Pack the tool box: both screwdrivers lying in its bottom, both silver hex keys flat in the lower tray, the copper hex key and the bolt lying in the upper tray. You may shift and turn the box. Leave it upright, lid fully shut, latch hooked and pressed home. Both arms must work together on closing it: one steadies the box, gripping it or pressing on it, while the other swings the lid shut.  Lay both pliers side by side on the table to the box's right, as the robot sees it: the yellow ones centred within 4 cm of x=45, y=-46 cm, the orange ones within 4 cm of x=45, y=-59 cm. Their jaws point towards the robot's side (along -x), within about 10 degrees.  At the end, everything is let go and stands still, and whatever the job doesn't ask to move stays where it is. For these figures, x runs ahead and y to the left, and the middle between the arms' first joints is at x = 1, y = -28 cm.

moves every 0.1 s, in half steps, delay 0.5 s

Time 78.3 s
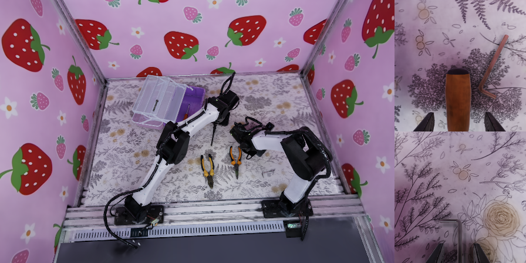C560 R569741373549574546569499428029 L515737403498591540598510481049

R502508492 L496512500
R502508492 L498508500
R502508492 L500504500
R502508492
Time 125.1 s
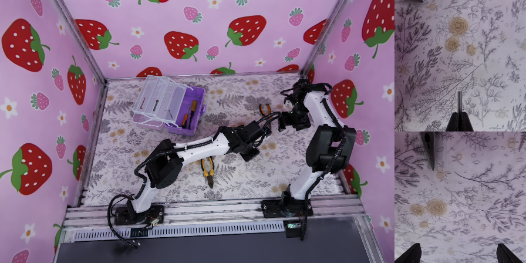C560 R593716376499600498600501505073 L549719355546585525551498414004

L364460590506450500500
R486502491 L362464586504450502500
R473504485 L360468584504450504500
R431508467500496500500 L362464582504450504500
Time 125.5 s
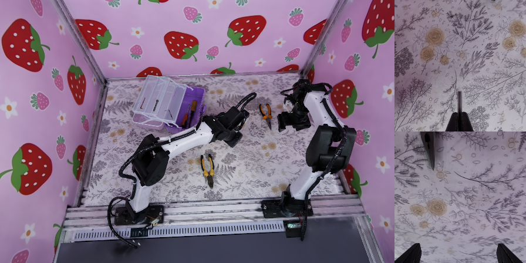C560 R593716376499600498600501505073 L529714374538584538573498431004

R394510457 L364454586506450502500
R362514446504494498500 L370448588508450500500
R350514441 L372456586506450502500
R348516441506504500500 L368472586502450504500
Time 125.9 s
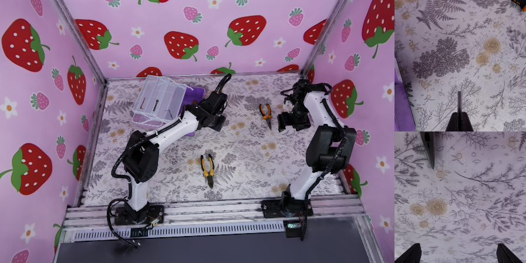C560 R592717374499600497600501504073 L509712389527584547588498452004

R350518443504508500500 L366488588498450506500
R350520443504510500500 L368494580498452508500
R348522441504510500500 L375492572498454508500
R347524439504512500500 L402508550498464508500
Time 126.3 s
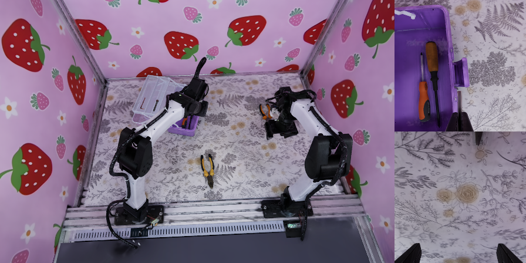C560 R572718364500600496599500513073 L490704404516582555597497476004

R345530439502512498500 L422524535498472506500
R344528445502512500500 L451560512496482508500
R338522451504512502500 L470584505496488506500
R358516460504512504500 L480594501498492506500
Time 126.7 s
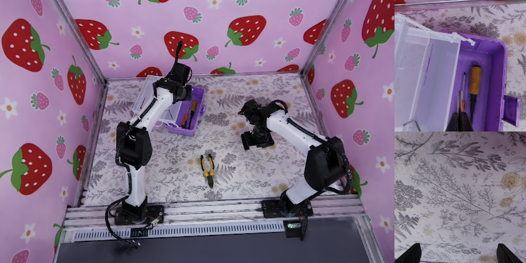C560 R547720353501600498598500518073 L470702420502582558600497500004

R375516464504512502500 L484590503500494506500
R413514476504510502500 L486566509506496504500
R439512483502508500500 L485550511508494504500
R466510494502506500500 L485528511508494504500
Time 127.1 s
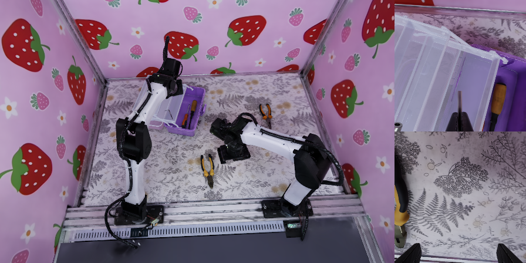C560 R524724340503600497598498520073 L462707424496583556599498510004

R476508499 L488514509506496504500
R484508501 L484508507506496504500
R486508501 L482510501504496506500
R486508501 L484512499502496506500
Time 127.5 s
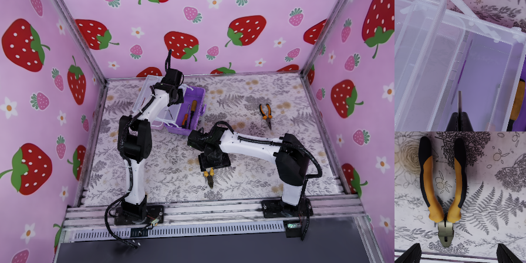C560 R509725335501600498598499518073 L462720423495584554599499511004

R486508501 L484510497500496506500
R488508501 L486504497500496506500
R492506502 L490502500
R496502502 L492502498
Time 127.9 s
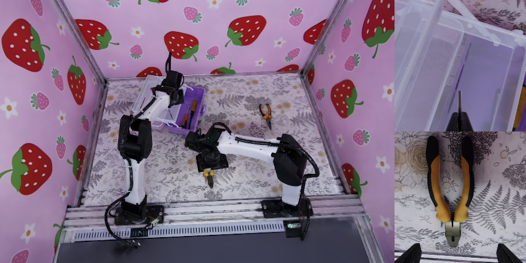C560 R508725334501600498599500516073 L463721424496582556599498511004

R496500504 L496502498
R498500504
hold
hold
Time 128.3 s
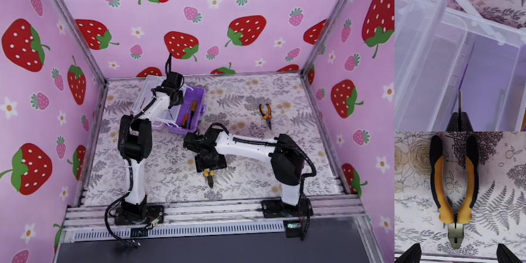C560 R506726334502600498599499516073 L461722424493582556599500512004

hold
hold
hold
hold
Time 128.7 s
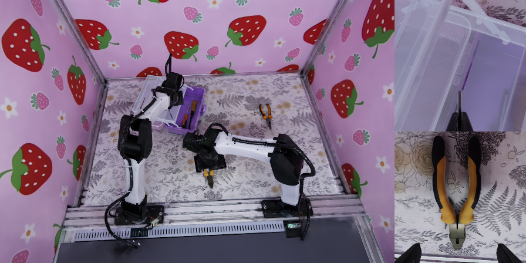C560 R506726334501600498599499516073 L461722424492582556599501513004

R500512502 L500498500500500500514
R498522502 L500498500500500500510
R498542506 L500498500500500500506
R500560506
R504568504 L500466500
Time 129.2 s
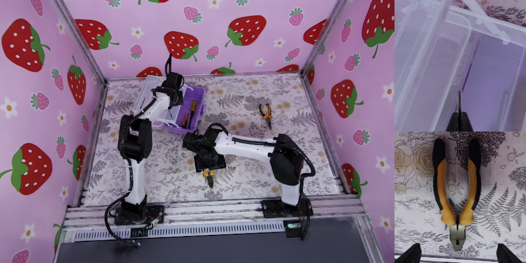C560 R506726335501600499599499516073 L461722424492582556599501513004

R504566502 L500432500
R502552502 L500390502
R502544502 L500362502
R504530502 L491366486
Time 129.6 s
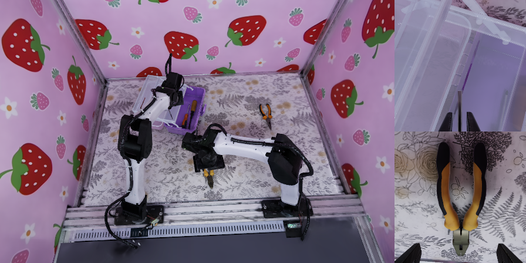C560 R504730335500600499599500516073 L461722424492582556599501513014

R506520500 L481388469494500502500
R508512500 L457422440488504497500
R510510498 L438436419490510494500
R512510499 L411450392495516488500
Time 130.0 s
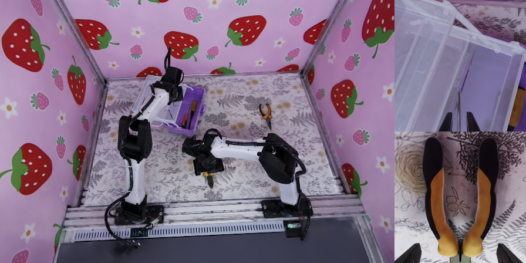C560 R504738335501600499599499516073 L461709426493581559599500513014

R510508496 L400450375503522482500
R508504498 L401468377515526481500
R504502500 L413488394525530481500
L422520406531532485500
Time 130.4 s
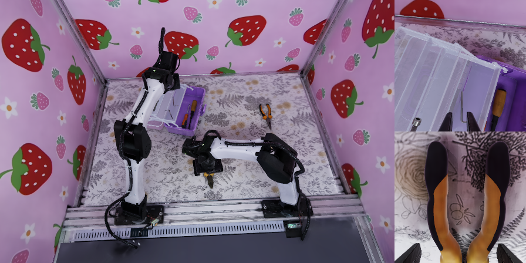C560 R503740336500600500599500516073 L456695422493581558599499513014

L428536419535534488500
L447540442537534490500
L466536464536532492500
L496518498532530495500
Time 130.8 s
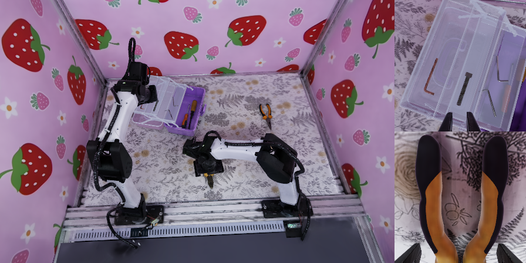C560 R505741335501600499599499517073 L434693399500583556599492511014

L515506515528526497500
L521486525524522499500
L517480521520516499500
L515478517516512499500
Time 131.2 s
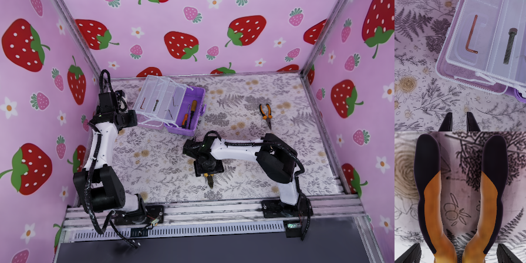C560 R505741335501600499599499517073 L419705382509579561599485506014

L516484511512510499500
L516486507510510498500
L516488505508510498500
L512488505506508498500
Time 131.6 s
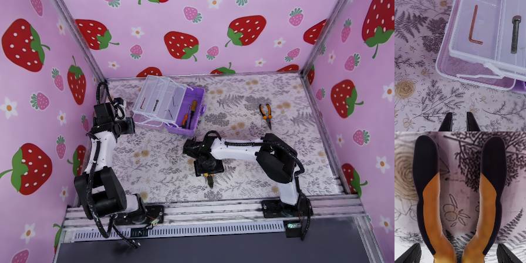C560 R505741335501600499599499517073 L419708383513574566599484497014

L508488504506504498500
L506492502
L502494500
hold
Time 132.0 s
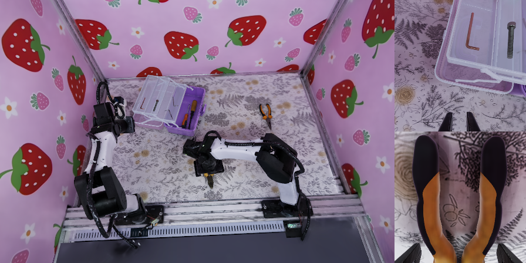C560 R505741335501600499599499517073 L419708384514573567599485495014

hold
hold
hold
R500500500500502500494
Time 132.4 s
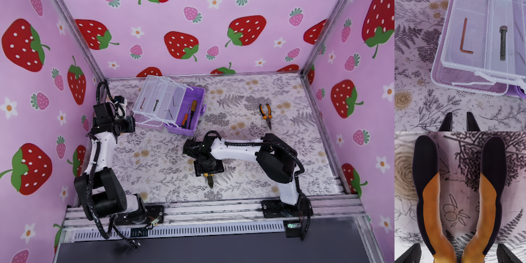C560 R505741335501600499599499517073 L420706384517570569598484492014

R500500500500502500494
R500500500500502500488
R500500500500500500488
R500500500500500500488
R500500500500500500488
R500500500500500500488
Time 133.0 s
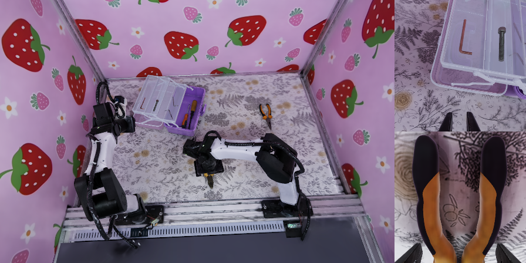C560 R505741335501600499599499517068 L420706384517570569598484492014

R500500500500500500488
R500500500500500500494
R500500500500500500494
R500500500500500500494
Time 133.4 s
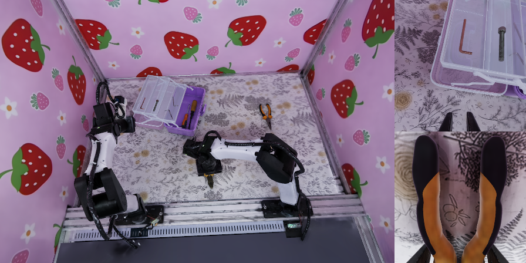C560 R505741335501600499599499517051 L420706384517570569598484492014

R498500500500500500504
hold
hold
R498468500
